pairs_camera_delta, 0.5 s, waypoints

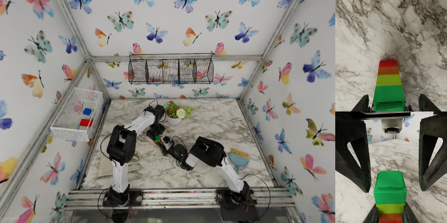R -53 201 937, -76 -43 49, 65 -60 48, 30. L -68 163 921, 7 64 77, 64 -62 45, 59. Camera 897, 0 -63 -78

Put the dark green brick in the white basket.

R: position x=+0 y=+0 z=+0 grip=-30 | L: position x=-6 y=+6 z=-2 rotation rx=-1.5 ry=-1.4 rz=+0.4 grip=+1
